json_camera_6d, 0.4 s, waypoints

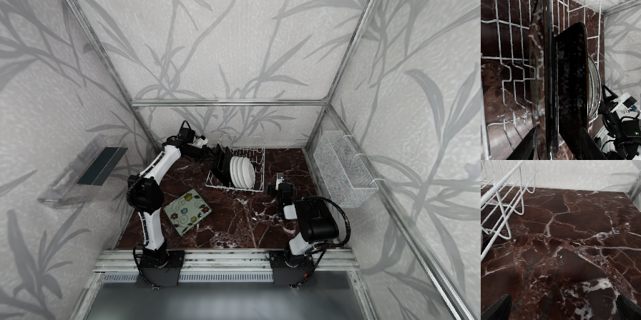R 225 145 957, 7 -41 91, 100 -3 -9, 94. L -153 -13 900, 72 24 66, 69 -39 -61, 38. Camera 905, -1 -64 -77
{"right": {"position": [0.225, 0.145, 0.957], "rotation": [-0.064, -0.913, -0.402, 0.995, -0.029, -0.091], "gripper": 0.094}, "left": {"position": [-0.153, -0.013, 0.900], "rotation": [-0.108, -0.891, 0.442, 0.691, -0.387, -0.611], "gripper": 0.038}}

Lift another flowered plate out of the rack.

{"right": {"position": [0.225, 0.145, 0.957], "rotation": [-0.063, -0.913, -0.402, 0.995, -0.029, -0.091], "gripper": 0.094}, "left": {"position": [-0.141, -0.009, 0.922], "rotation": [-0.126, -0.894, 0.430, 0.694, -0.389, -0.606], "gripper": 0.037}}
